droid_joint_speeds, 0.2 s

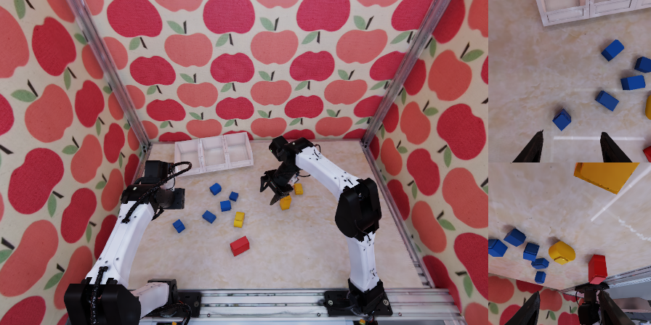R joints 29 120 110 -76 -28 86, 328 -30 142, -19 44 -88, -84 -54 -9, 58. L joints -1 69 62 -54 0 -1, 294 301 186, 49 -1 -87, -1 -100 0, 56. Camera -126 43 883, 64 2 -77, 0 -100 -2

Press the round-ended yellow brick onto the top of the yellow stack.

[0.66, 0.31, 0.77, -0.35, 0.67, -0.24, 0.31, 0.00, 0.00, 0.00, 0.00, 0.00, 0.00, 0.40]
